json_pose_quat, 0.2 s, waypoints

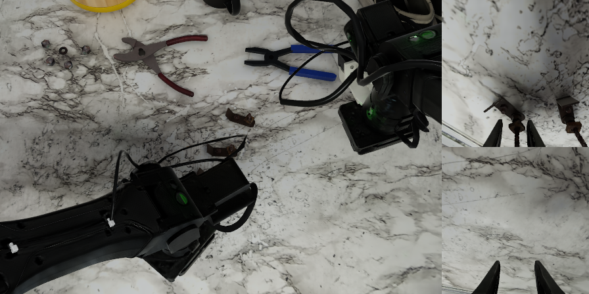R 299 -194 81, 0 0 -100, 33 -94 0, 37. L 146 78 25, -1 0 -100, 77 -63 0, 26. Camera -1 9 858, 35 2 -94, 1 -100 -1
{"right": {"position": [0.299, -0.194, 0.081], "rotation": [0.001, -0.986, -0.169, 0.000], "gripper": 0.037}, "left": {"position": [0.146, 0.078, 0.025], "rotation": [0.001, -0.904, -0.428, 0.003], "gripper": 0.026}}

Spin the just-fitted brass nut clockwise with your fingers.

{"right": {"rotation": [-0.001, -0.985, -0.170, -0.001], "gripper": 0.038}, "left": {"position": [0.148, 0.076, 0.026], "rotation": [-0.002, -0.904, -0.428, 0.002]}}
